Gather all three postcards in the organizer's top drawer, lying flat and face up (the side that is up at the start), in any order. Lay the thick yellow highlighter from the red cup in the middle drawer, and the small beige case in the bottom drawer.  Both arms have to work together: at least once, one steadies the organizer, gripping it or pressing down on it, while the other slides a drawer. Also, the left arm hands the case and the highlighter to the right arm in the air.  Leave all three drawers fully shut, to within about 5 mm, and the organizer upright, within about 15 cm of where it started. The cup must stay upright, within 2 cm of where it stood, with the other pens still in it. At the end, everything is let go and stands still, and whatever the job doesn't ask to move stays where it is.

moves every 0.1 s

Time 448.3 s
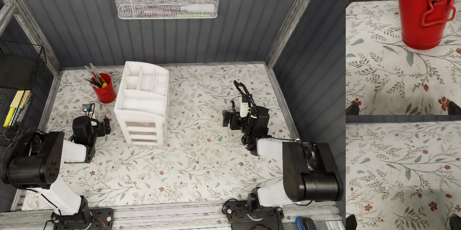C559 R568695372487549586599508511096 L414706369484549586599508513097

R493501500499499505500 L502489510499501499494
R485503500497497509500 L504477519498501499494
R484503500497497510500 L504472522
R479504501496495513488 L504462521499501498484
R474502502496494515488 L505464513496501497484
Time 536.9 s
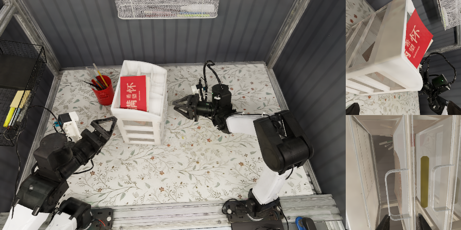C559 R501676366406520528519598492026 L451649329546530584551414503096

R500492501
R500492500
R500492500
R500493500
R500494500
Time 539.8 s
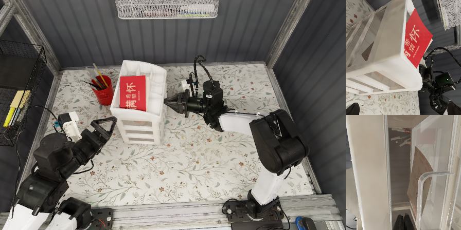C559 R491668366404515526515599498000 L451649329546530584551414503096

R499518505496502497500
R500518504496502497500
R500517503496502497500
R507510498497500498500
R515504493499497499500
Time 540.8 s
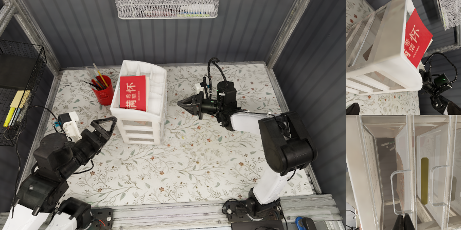C559 R507674367406520527518598492000 L451649329546530584551414503096

R544497480501494501500
R544497484501496501500
R543495488502499501500
R528494488
R513494487502497501500
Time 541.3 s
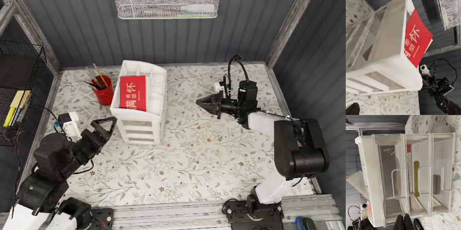C559 R524673368407520531518598492000 L451649329546530584551414503096

R502496486501495501500
R499497486501495501524
R500496488501496502524
R500495490502497502517
R500495491501497501500
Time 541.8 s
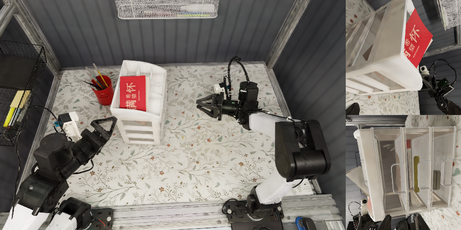C559 R524673366406519528518598492023 L451649329546530584551414503096

R500496495
R501497498
hold
hold
R515497500500501500500
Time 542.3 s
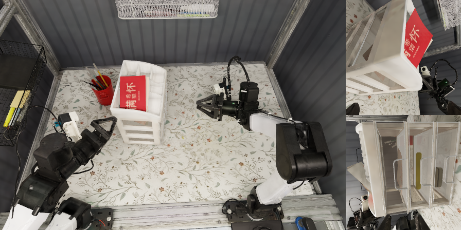C559 R524672364405518526517598494024 L451649329546530584551414503096

R529493499501501499500
R521470500504502496500
R504448501508502494500
R478438497510500490511
R465443496510500486511
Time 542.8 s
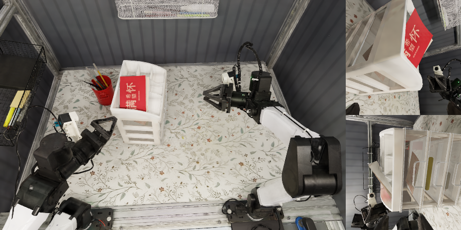C559 R527654364406520529522597505031 L451649329546530584551414503096

R460466496505502483513
R462485498502504482508
R466497500500505481505
R467499501502506480507
R466497501504505479506
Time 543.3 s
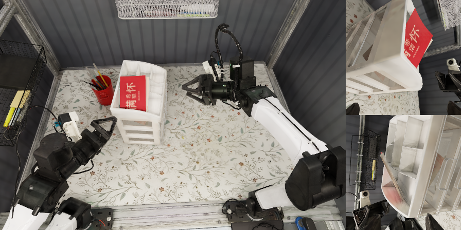C559 R509643359410534527539591516046 L451649329546530584551414503096

R468501502504505480500
R468505502504506479500
R469508502504506478500
R472508503504506480500
R474506503506506481500
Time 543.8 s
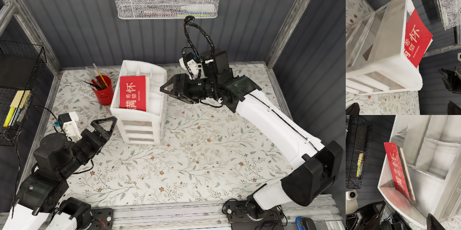C559 R493638354418549530556579525047 L451649329545530584551414503096

R477508504506507482500
R478508504505506483500
R482508505504506485500
R488513510503506488500
R492517512501506491500
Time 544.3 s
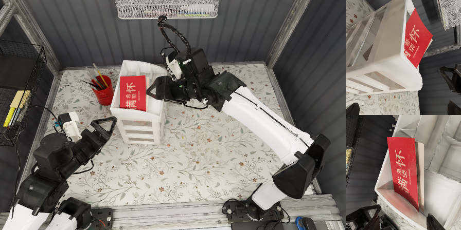C559 R485638352426558534567569530047 L451649329545530584551414503096

R493518513501506493500
R492515512501505495500
R490511510501504497500
R490509510501504498500
R489510511501504498500
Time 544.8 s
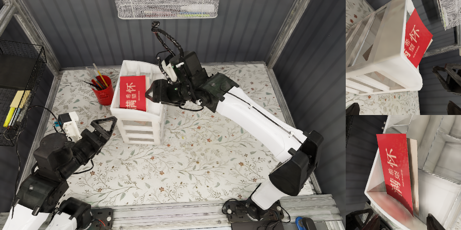C559 R483643352430562535571565528047 L451649329545530584551414503096

R489509512501504499500
R490506512501504499500
R492503511502504500500
R493500511502504500500
R493499510502503501500
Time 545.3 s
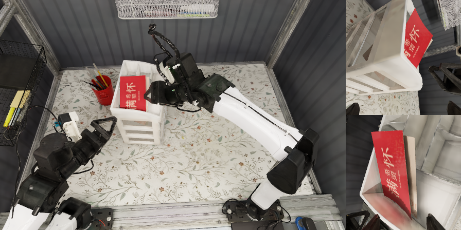C559 R482644353431563535572563528047 L451649329545530584551414503096

R494499510502503501500
R494500510502503501500
R494500509501503501500
R496500506
R498498503
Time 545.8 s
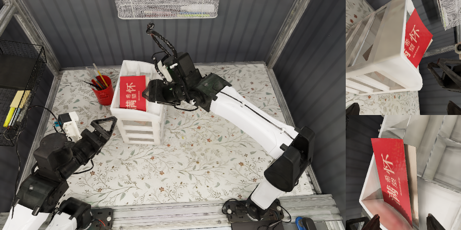C559 R481645355432563537573563527047 L451649329545530584551414503096

hold
hold
hold
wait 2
R503500502499500505500
R507500506497501510500
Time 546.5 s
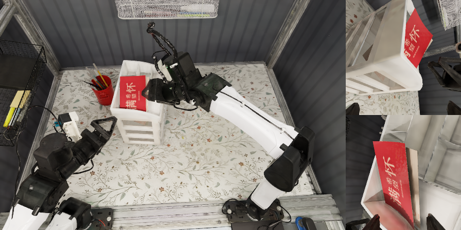C559 R480644356430561538571565526047 L451649329545530584551414503096

R513500511495501517494
R520497514493502521494
R523489515495501526492
R522482514496499528495
R525485510497496529492
